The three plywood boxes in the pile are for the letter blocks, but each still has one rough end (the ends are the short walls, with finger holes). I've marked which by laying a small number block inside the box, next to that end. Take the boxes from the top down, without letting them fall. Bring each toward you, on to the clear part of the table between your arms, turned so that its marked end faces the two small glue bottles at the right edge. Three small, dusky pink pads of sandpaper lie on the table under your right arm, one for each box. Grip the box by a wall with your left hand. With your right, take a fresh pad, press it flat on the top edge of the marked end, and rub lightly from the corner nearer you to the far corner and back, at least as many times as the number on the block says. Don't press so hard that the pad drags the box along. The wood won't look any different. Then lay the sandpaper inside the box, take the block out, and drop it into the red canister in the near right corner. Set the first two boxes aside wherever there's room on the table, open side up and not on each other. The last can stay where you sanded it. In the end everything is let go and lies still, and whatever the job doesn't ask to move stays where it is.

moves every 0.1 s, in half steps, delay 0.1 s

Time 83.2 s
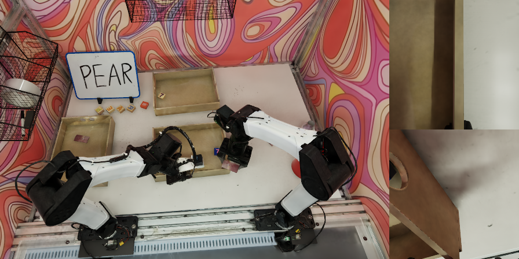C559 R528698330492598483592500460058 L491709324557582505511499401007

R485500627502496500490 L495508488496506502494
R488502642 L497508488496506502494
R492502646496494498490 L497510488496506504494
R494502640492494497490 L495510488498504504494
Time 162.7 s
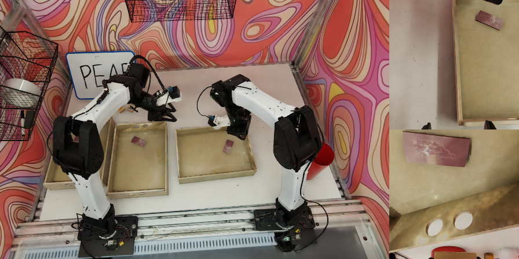C559 R543690355532594492531498595028 L477680372570572504507498400039

R588426461514510543490
R600420454516510546490
R598428454516508544490
R596454454511504533490
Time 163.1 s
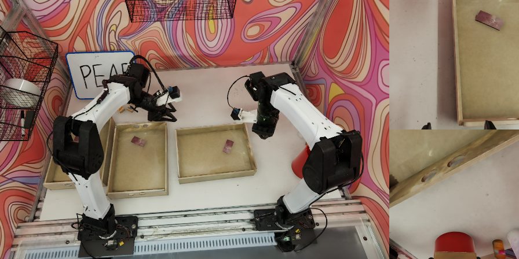C559 R560677350514599500541494591028 L477680372570572504507498400039

R599472450506502527490
R601490450500502518490
R602498452499502514490
R598508456495504510490
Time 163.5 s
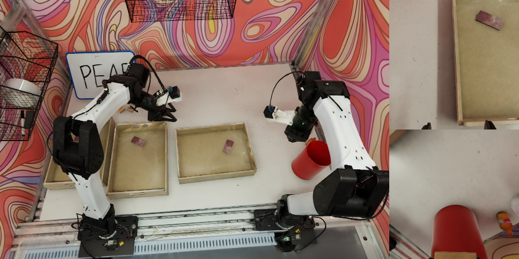C559 R581671342505600505552493585028 L477680372570572504507498400039

R596512458495504508490
R579514465497504508490
R565512471497502508490
R537510485499500508490
